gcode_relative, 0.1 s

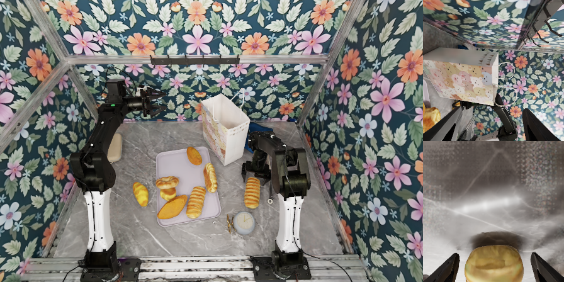R 348 -255 20, -26 6 -96, -22 -97 0, 82. L 579 147 306, 34 -92 -18, 6 -17 98, 70. Camera -124 -52 893, 63 -1 -77, -1 -100 0

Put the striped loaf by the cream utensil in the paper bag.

T1 G91 G1 X0.0 Y0.0 Z0.0 A0.0 B0.0 C0.0 S75.6
T2 G91 G1 X0.0 Y0.0 Z0.0 A0.0 B0.0 C0.0 S63.4
